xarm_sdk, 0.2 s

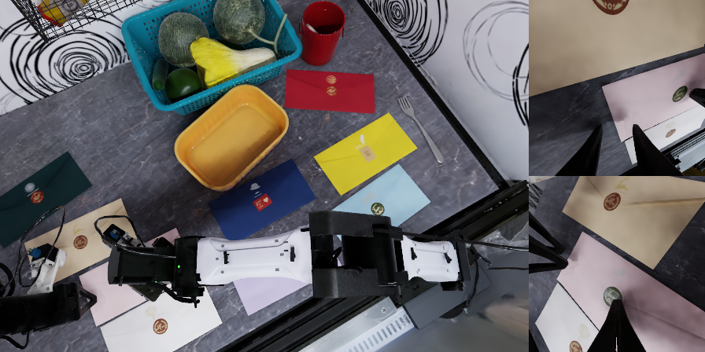R 273 217 21, 26 53 -81, 51 -79 -34, 0. L 274 348 23, -8 -28 -96, -21 -93 29, 42. Camera 138 11 743, 26 -14 -96, -48 -88 0
right.set_servo_cartesian([273.4, 217.1, 21.2, -156.9, -28.5, 21.7])
right.set_gripper_position(0)
left.set_servo_cartesian([273.9, 347.6, 22.7, 163.1, 0.7, -13.1])
left.set_gripper_position(385)

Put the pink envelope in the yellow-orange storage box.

right.set_servo_cartesian([267.0, 201.3, -12.6, -160.6, -25.1, 23.0])
left.set_servo_cartesian([270.2, 347.4, 14.0, 163.3, 1.1, -13.1])
